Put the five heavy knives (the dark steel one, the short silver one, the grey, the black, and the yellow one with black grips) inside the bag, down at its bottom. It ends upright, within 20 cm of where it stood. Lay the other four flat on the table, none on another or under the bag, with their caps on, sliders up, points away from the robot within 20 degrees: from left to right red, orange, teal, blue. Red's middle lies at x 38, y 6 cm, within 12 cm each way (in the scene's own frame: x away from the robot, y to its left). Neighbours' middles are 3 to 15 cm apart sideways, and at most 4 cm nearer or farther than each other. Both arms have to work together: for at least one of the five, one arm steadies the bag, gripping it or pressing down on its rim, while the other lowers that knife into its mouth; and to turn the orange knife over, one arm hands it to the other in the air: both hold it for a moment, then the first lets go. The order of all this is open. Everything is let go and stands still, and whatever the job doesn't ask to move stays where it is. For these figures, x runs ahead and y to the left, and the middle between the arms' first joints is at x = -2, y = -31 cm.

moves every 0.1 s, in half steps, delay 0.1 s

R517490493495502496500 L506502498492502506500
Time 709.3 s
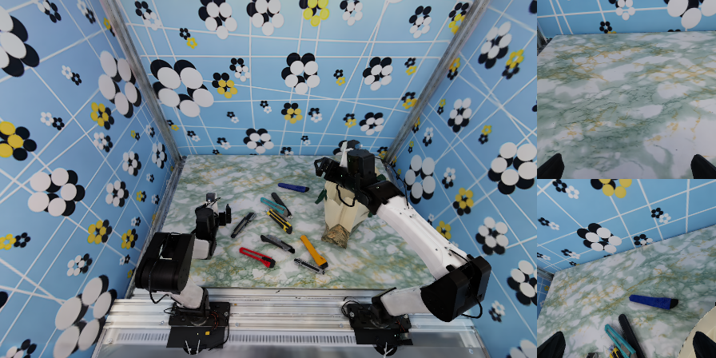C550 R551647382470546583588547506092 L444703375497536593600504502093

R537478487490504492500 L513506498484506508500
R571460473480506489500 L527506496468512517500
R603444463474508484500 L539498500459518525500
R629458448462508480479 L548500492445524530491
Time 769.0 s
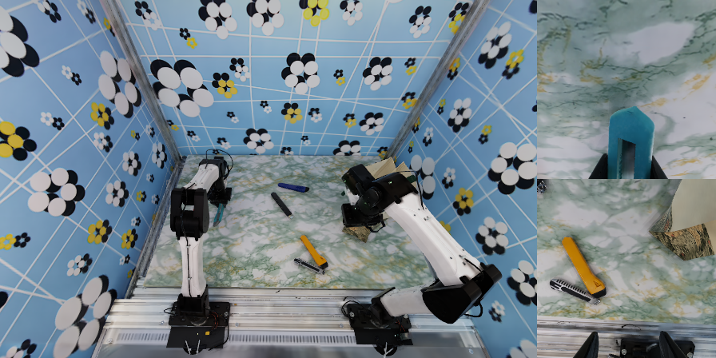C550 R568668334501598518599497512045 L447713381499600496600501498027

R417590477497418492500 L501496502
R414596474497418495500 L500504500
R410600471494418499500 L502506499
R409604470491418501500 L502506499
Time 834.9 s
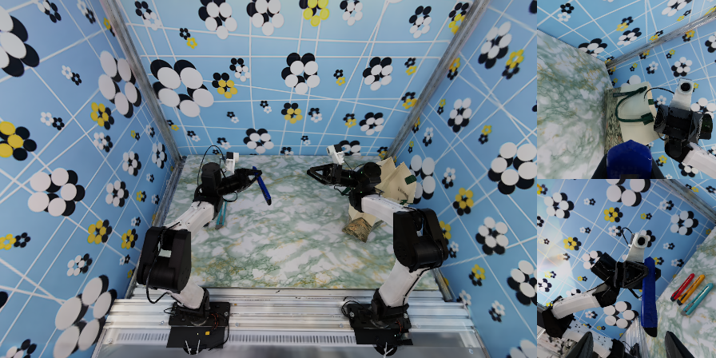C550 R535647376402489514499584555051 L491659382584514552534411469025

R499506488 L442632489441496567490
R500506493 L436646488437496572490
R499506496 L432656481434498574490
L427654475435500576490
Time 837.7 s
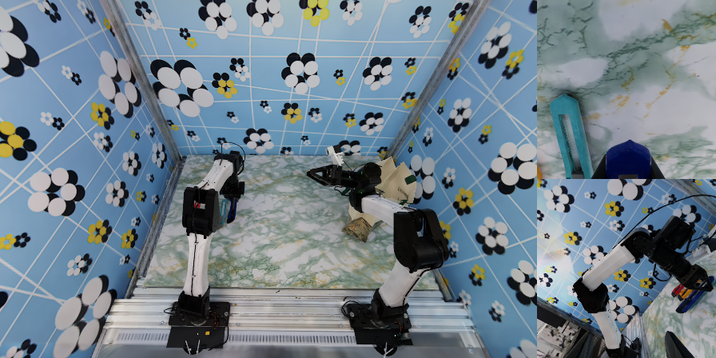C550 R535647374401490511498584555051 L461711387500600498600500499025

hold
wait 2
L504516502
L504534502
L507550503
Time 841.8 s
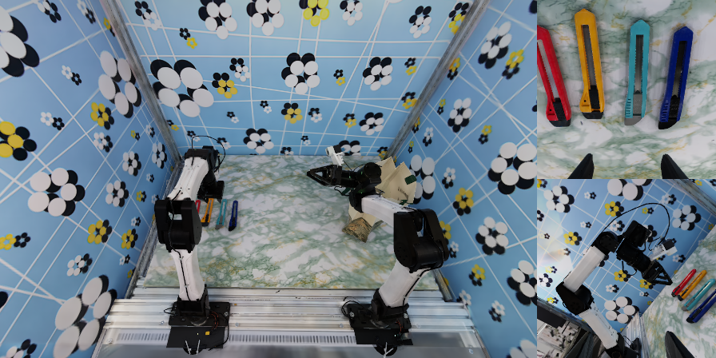C550 R535647374401490511498584555051 L443691372499600499600501499049

hold
L502502503
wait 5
L500504500
L498504501
L498504501
hold
hold
hold
R488480496
R477460494
R463432489
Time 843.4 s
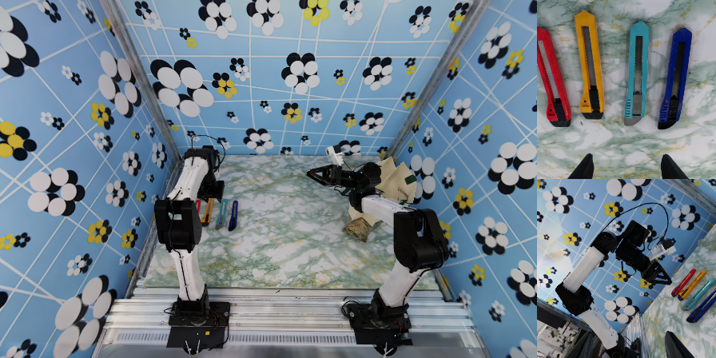C550 R535648375401491512499585553051 L443691372499600499600501499049

R454402483507500503500
R458398480509500503500
R465414485508500502500
R481448494
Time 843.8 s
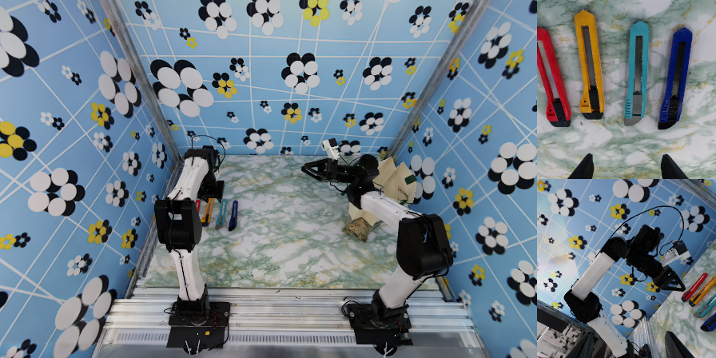C550 R528637373401490511498584554051 L443691372499600499600501499049

R490472500
R495482496
R495478493
R495474493508500502500
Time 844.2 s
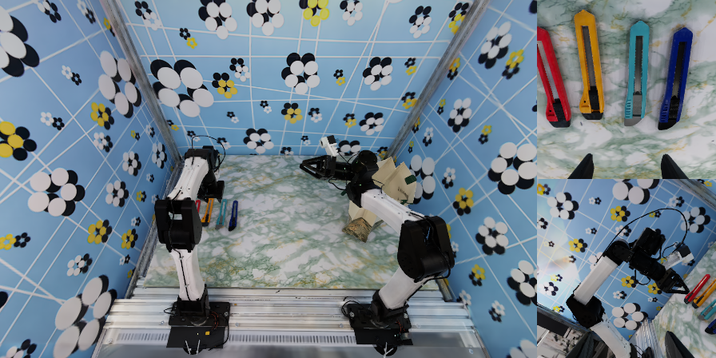C550 R527635373401491513499586552051 L443691372499600499600501499049

R496474491508500502500
R496474491508500502500
R499476491508498502500
R499484496
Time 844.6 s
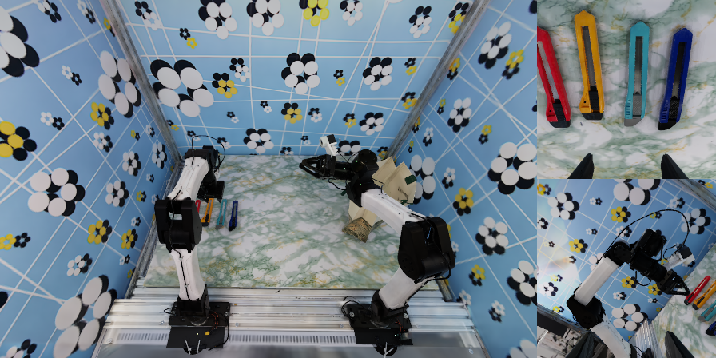C550 R527634373401490513499585553051 L443691372499600499600501499049

R501494497
hold
hold
hold
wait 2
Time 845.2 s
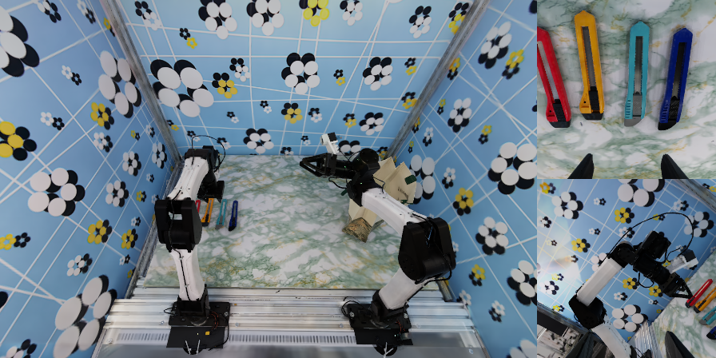C550 R527632372401490512498583555051 L443691372499600499600501499049

R500504500
R500504500
R500504500
R500504500
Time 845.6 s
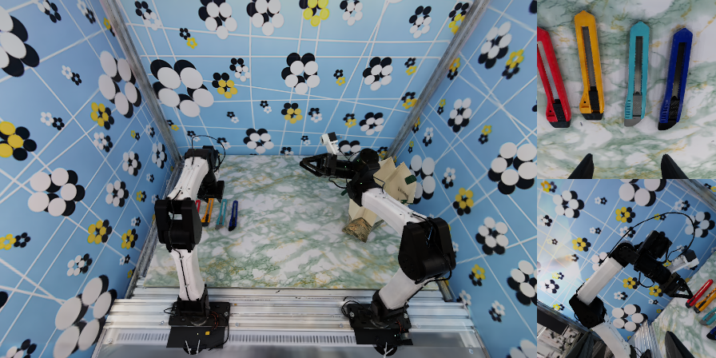C550 R527632372401489512498583556051 L443691372499600499600501499049

R501504502
R501504502
R501504502
R499504503
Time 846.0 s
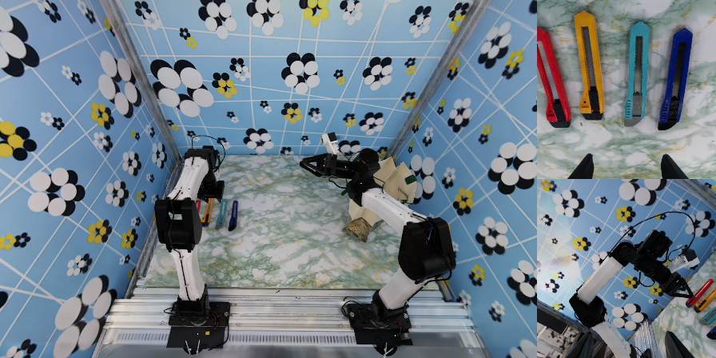C550 R527632372401490511498583556051 L443691372499600499600501499049

done
